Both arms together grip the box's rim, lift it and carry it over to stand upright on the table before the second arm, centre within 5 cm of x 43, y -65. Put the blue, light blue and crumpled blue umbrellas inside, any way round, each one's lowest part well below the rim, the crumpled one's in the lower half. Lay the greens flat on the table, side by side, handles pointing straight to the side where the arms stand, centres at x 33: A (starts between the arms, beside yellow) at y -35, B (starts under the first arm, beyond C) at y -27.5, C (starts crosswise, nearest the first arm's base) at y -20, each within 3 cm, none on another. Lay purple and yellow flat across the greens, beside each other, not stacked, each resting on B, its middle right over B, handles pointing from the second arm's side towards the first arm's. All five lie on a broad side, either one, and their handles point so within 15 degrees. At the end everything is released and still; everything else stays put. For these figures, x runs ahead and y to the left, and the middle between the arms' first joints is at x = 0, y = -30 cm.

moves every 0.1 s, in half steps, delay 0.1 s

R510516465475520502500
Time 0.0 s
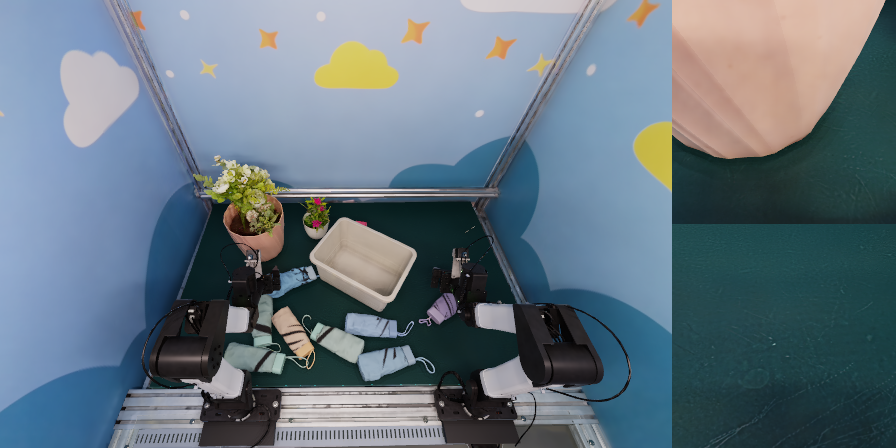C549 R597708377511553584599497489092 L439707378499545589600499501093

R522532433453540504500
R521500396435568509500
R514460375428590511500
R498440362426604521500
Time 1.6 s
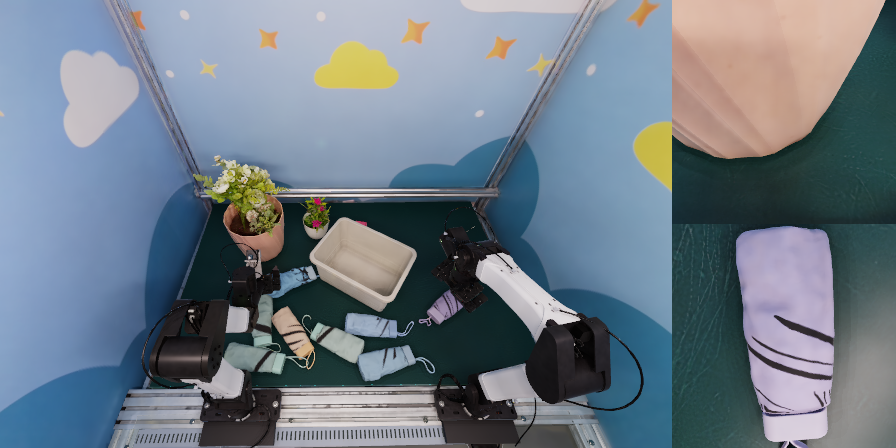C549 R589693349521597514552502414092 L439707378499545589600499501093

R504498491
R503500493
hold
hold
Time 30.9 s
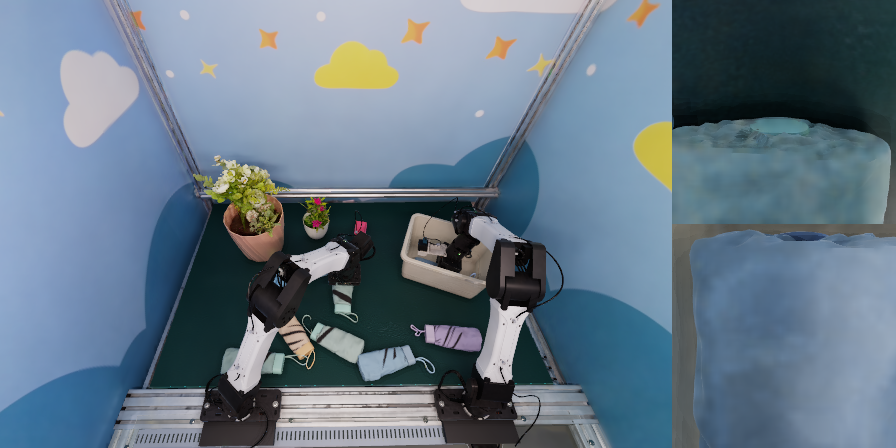C549 R588717380472596493532517593050 L507721374499598522600502499052

hold
hold
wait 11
R501498503500500500517 L500500500501500498534
R500498500500500500517 L500500500501500498534
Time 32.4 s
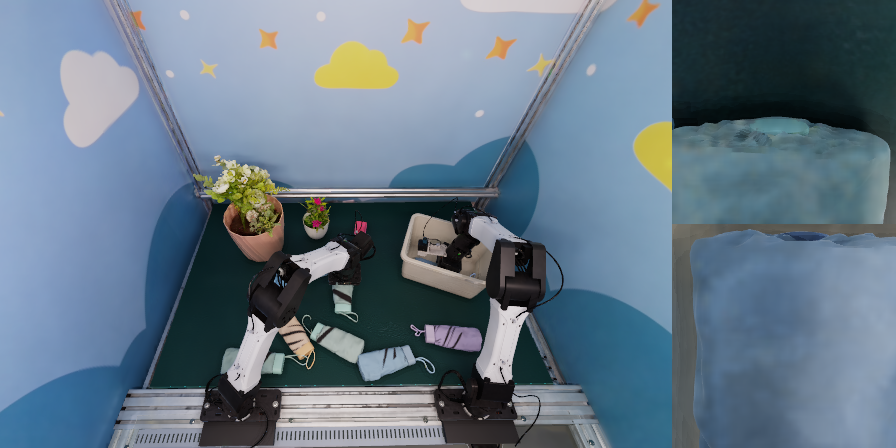C549 R588717380472596493532517593050 L507721374499597523600502499056

R501498503500500500515 L500500500499500497528
R500498500 L498500495
L497502492
L497500492
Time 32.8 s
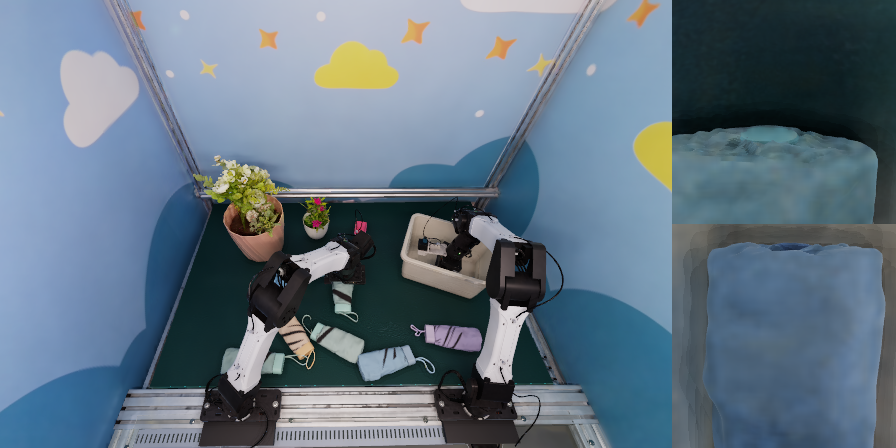C549 R588716380472596493532516593065 L508721375500597524600501499084

L497502492
R499472491 L488474482494500504500
R499440482496500500500 L481446472491498507500
R502388486501500503500 L471406461491484505500
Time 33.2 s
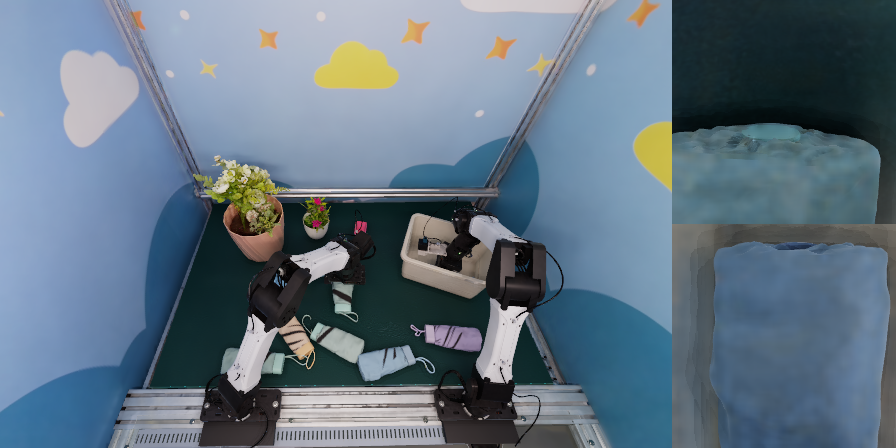C549 R588714379471595492532518593065 L507721373498598521600503499084

R502350490506500502500 L463366458497468503500
R492330499512500503500 L436364436502442501509
R480330502511498505500 L410382416502422501509
R438364502513492510500 L378426387496408505505
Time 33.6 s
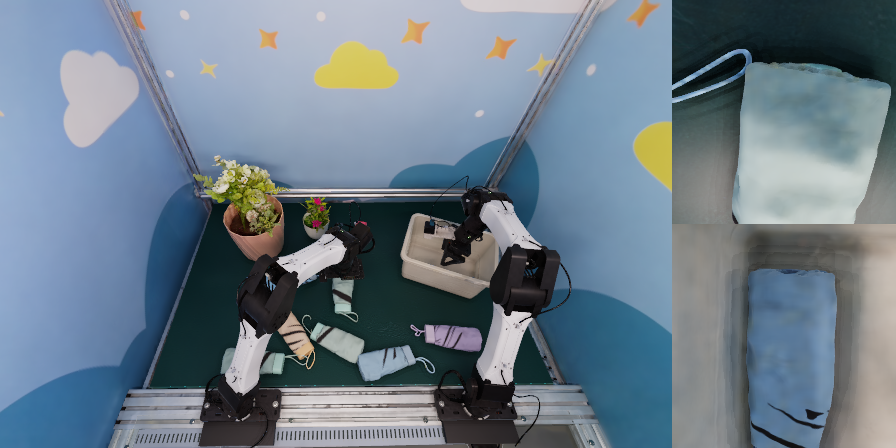C549 R588687383471596503532507595065 L501703367496598521598500520092

R396396504516484513500 L361460371490400509500
R351452487512476518523 L355480366486398512500
R330476486514476519523 L355478371486396512500
R324490484513478521512 L354476373487396510500
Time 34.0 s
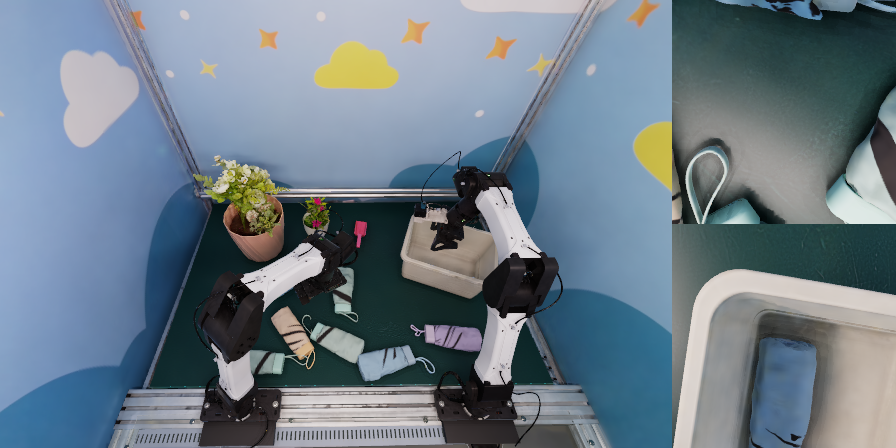C549 R567674382464593507517500598087 L482698347486598510579505561092

R323494492515480522500 L356474369486398507500
R322506500514480523500 L360476364485400504500
R322514505514482523500 L363478361482404501500
R320526508513482525500 L375488366482412501500
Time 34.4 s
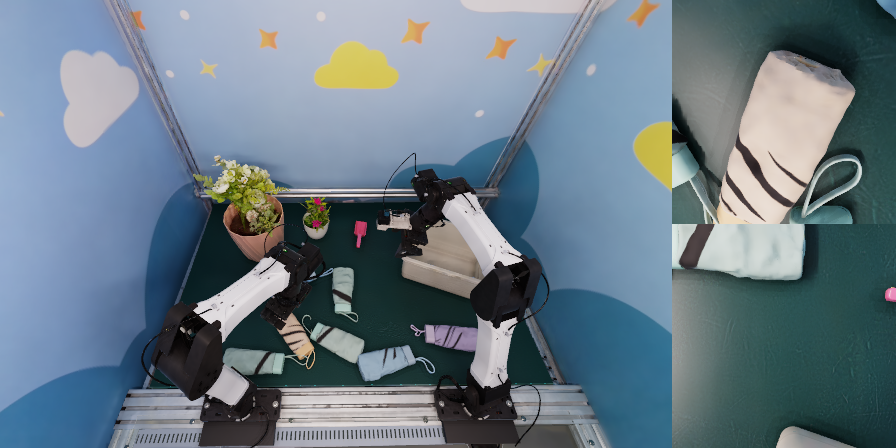C549 R538672378454589506501494600087 L460694330484599499540507592092

R318538514513482525500 L383496372481420498500
R318556518511482526500 L413502398483440499500
R314568523509482525500 L437502423487456499500
R325578523509484525500 L469502450489478500500
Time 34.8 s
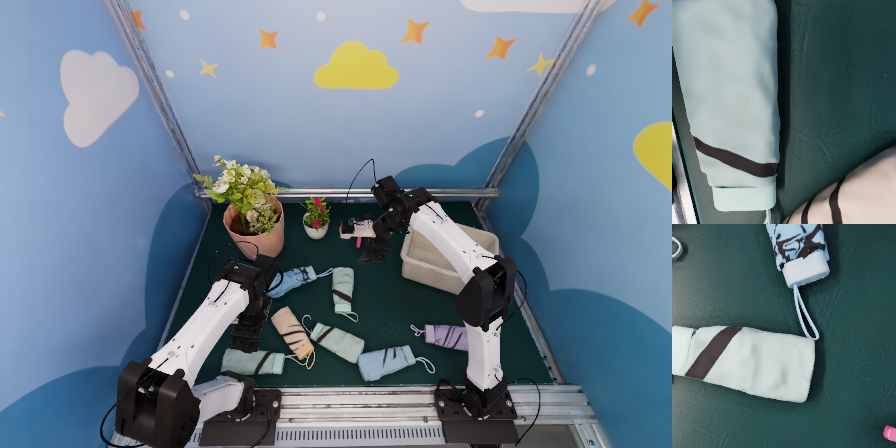C549 R510676374444583503487488598087 L444693317488599492504509600092

R332580522511484526500 L485502463488488502500
R372570519507490520500 L493502471488494502500
R408560517504494515500 L497502472488496502500
R447536523503500512500 L497502472488498502500
